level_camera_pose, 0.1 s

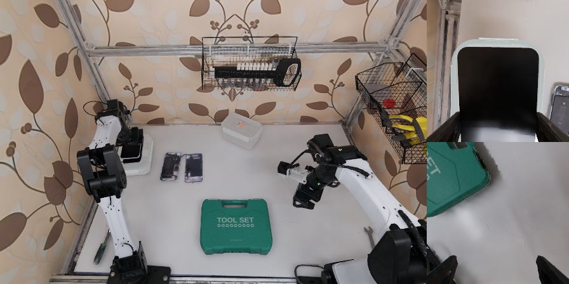R 266 734 405, -21 97 12, 50 0 87, 91. L -381 777 688, -5 93 36, 99 1 10, 78. Camera 893, -3 75 66, 100 4 0
R566684351479597512550500587091 L405694422495593536599501510078

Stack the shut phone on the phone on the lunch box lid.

R566684351479597512550500587092 L404700422496594534600501509055
